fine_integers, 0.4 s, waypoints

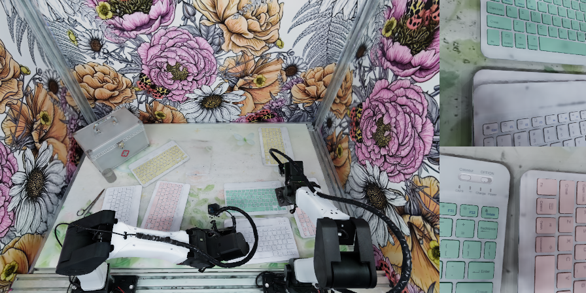R 296 -332 56, 42 -13 -90, 12 -97 20, 40. L 148 -95 79, 60 -32 -73, -2 -92 39, 41. Camera -147 -66 877, 65 0 -76, -1 -100 0
29602,-33197,5649,28932,2347,6255,3963,14819,-9499,7907,26052,1587,8801,4131

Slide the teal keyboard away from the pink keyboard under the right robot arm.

31312,-33375,5920,28359,2121,6836,3969,14817,-9501,7877,26052,1589,8806,4042
